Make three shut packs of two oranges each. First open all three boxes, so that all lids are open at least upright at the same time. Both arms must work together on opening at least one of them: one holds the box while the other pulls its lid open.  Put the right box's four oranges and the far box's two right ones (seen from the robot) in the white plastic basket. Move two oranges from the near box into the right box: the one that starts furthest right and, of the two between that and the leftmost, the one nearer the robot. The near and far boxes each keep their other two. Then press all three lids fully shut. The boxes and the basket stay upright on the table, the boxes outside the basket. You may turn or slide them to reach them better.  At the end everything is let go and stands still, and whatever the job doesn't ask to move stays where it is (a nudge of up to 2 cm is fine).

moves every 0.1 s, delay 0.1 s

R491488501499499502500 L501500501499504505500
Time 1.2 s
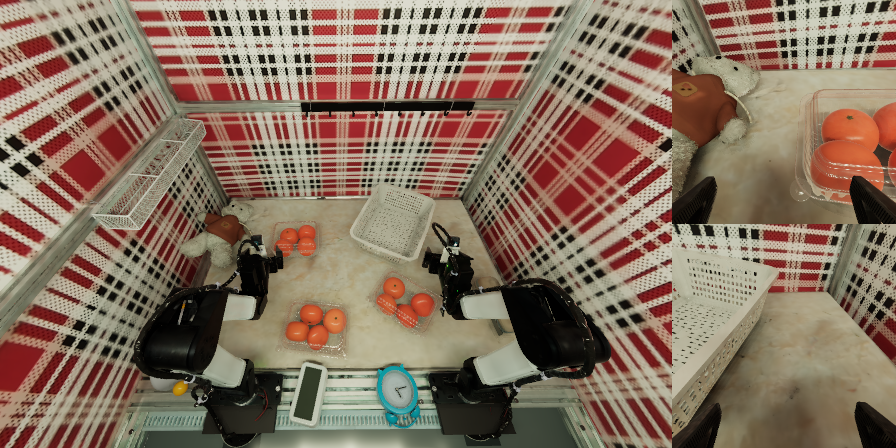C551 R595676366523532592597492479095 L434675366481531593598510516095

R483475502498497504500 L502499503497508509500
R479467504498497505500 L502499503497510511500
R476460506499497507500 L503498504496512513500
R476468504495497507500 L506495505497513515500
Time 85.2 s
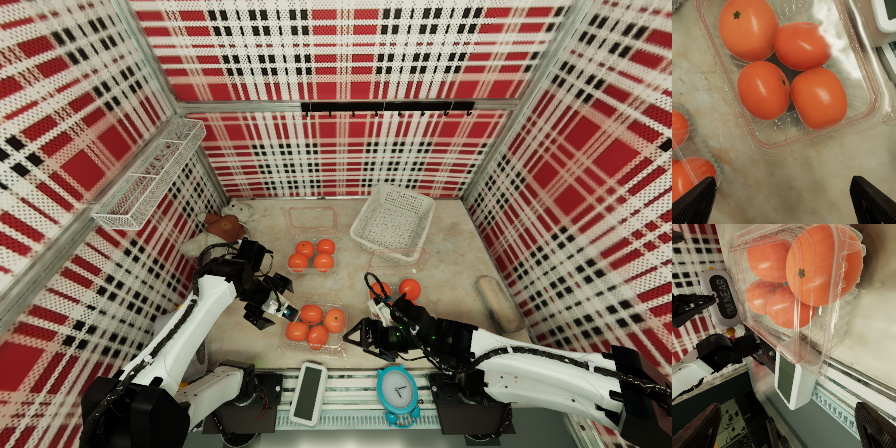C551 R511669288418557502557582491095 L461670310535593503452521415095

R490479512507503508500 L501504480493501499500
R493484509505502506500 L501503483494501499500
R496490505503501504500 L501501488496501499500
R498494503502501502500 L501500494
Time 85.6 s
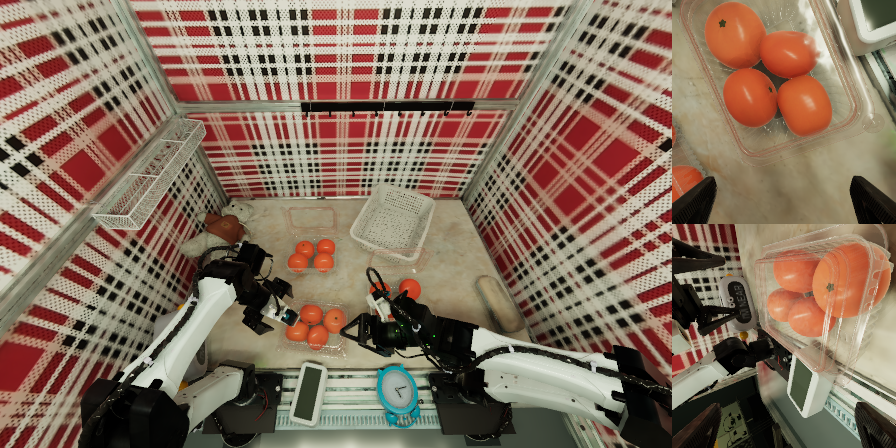C551 R509665290415552506552585493095 L461671306536593498451517414095

R500498501 L501500497
hold
hold
hold
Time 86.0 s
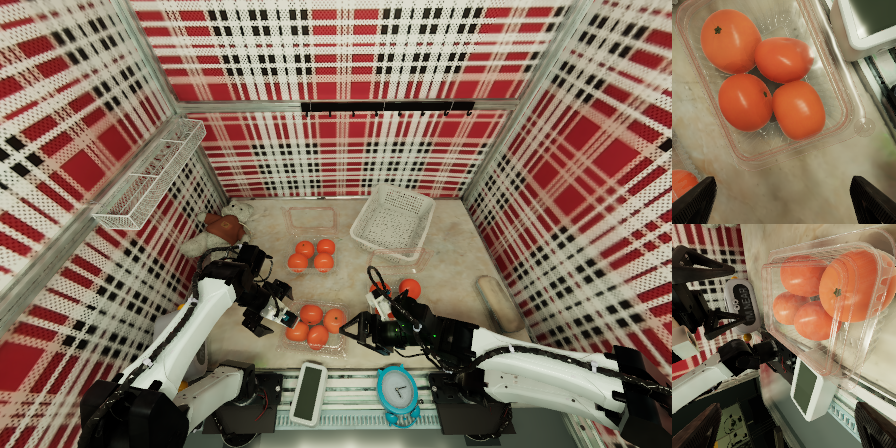C551 R508664291414551508551586494095 L461671305536593496451516414095

hold
hold
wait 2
R499514498 L500511500
R497525497 L500519498
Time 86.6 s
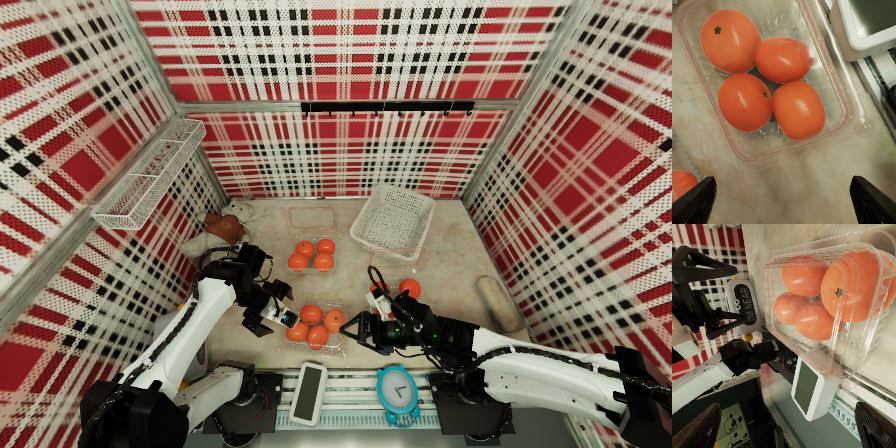C551 R508664291414550508550586494095 L461672305536593496451515414095

R497534496 L501524499
R498533495 L501517503503499500500
R498524497 L503512507505500500500
R496516499 L504508508505500500500
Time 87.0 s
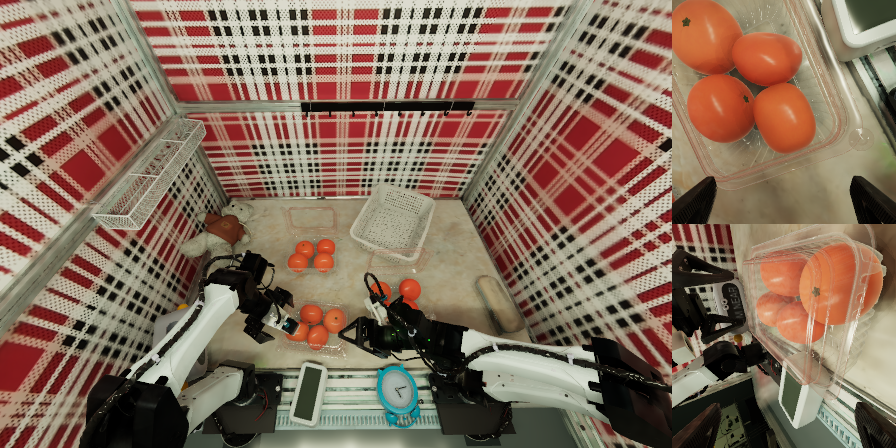C551 R507672291415552508551586495095 L461679302536593494451514414095

R498517499 L504507507504499500500
R499518498 L503506506
R500517497 L503506505
R500517497 L503505505
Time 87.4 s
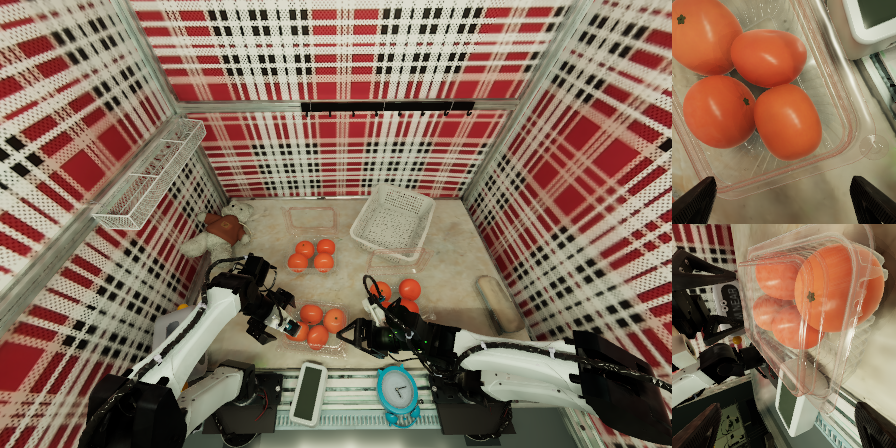C551 R506675291414550508550586495095 L462681303537593496451516414095

R501517496 L503505505
R502518496 L502505505
R502515496 L502504505
R503512496 L501503504
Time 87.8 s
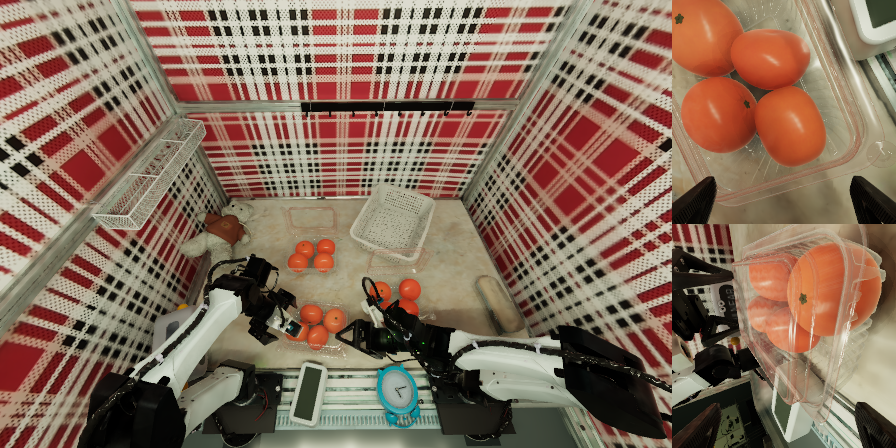C551 R506678291414550509550587496095 L463682303537593497451517415095

R503510496 L500503503
R504510496 L499503503
R504511495497500498500 L499502502
R504512495497500498500 L499502502
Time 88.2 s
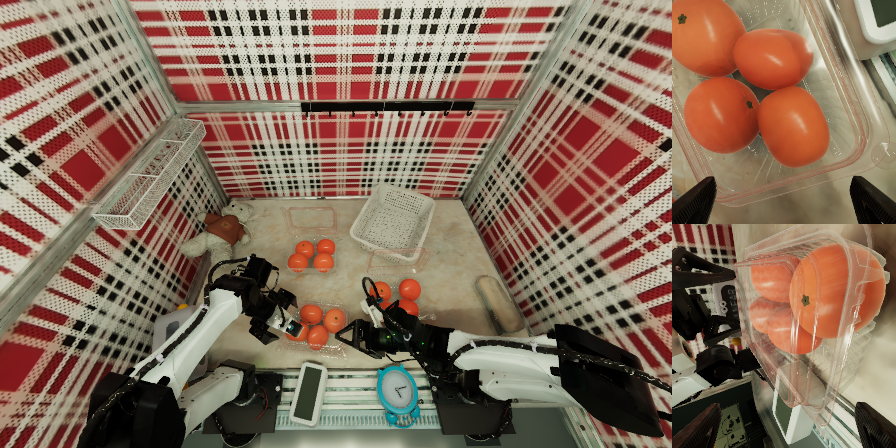C551 R505678291413549509549587496095 L463682304537593498451517415095

R504511496497500498500 L499502502
R502506497 L499502501
L499502501
L499502500
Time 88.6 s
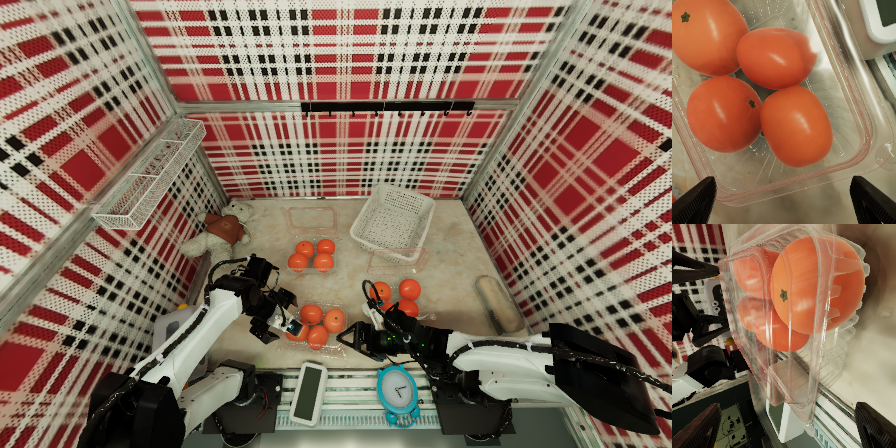C551 R506680290414551508550586494095 L463682304537593498452518414095

L498502500
L498502500
L498502500
L498502500
R494500501 L500501499
R488500501 L502500499
